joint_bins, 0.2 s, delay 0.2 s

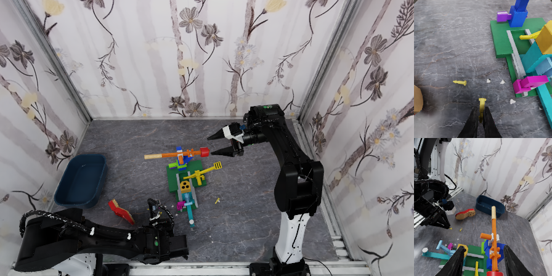R joints 9 112 108 -93 -80 -118, 327 -84 313, -18 97 -18, 92 23 33, 44. L joints -78 90 36 -34 -54 -86, 180 114 62, 80 12 -58, 14 -99 -1, 4. Camera -128 -65 903, 64 0 -77, 0 -100 0

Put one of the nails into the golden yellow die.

127 115 117 126 136 129 122 128 128 128 128 127 128 0
